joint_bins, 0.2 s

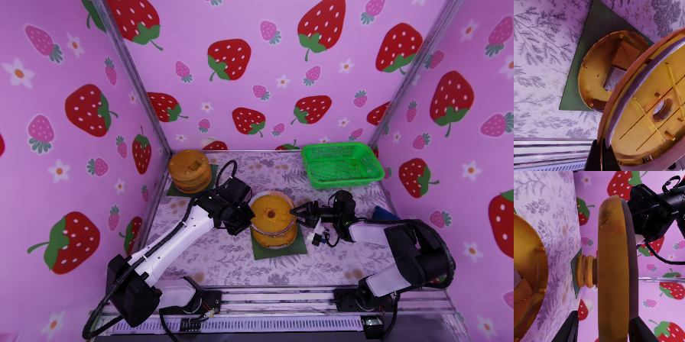R joints 18 89 28 47 -70 -101, 258 -64 164, 6 100 -8, 2 8 100, 42. L joints -37 75 67 -59 11 -69, 218 103 178, 19 -38 -90, 46 -78 43, 2. Camera -118 77 874, 64 -1 -77, -1 -100 0

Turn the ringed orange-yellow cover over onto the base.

128 128 128 128 128 128 116 128 128 128 128 128 128 0
